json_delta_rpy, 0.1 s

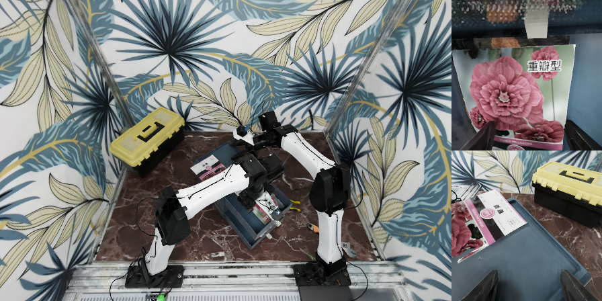R 413 15 237, -5 90 -44, 100 6 2, 69. L 218 -66 181, 5 -19 -98, -61 77 -18, 71. Camera -114 62 894, 63 -2 -78, -1 -100 1

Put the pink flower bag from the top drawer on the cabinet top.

{"right": {"grip": 0.78}, "left": {"position": {"x": 1.7, "y": -2.1, "z": 0.0}, "grip": 0.81}}
